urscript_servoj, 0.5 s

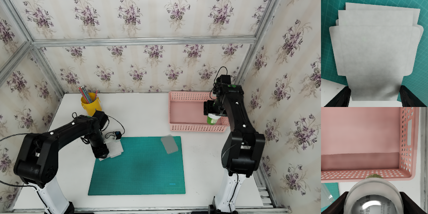R joints -7 112 106 -67 0 0, 435 -346 170, 30 -3 -95, -10 -100 0, 71. L joints -15 106 70 -55 0 48, 310 221 34, -2 0 -100, -89 -45 1, 68. Camera -115 -77 881, 64 0 -76, -1 -100 0
servoj([-0.1186, 1.9556, 1.8569, -1.1756, 0.0058, -0.0036]) # right
rq_move(49) # right
servoj([-0.2695, 1.8533, 1.2250, -0.9598, -0.0012, 0.8432]) # left
rq_move(56) # left

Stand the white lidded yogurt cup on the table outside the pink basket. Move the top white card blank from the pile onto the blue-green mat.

servoj([-0.1201, 1.6563, 1.5507, -1.1093, 0.0096, 0.0027]) # right
rq_move(58) # right
servoj([-0.2695, 1.8461, 1.2338, -0.9663, -0.0012, 0.8432]) # left
rq_move(66) # left
